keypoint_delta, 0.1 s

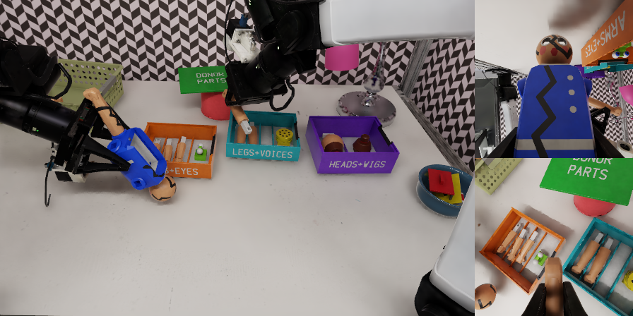R 6 326 550, -44 77 47, 84 16 52, 17. L -168 352 424, 88 48 2, 1 -6 100, 60. Camera 480, 2 65 76, 100 -3 0

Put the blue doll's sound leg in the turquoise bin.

R515512539576537498552529467 L500500500500502459500498541
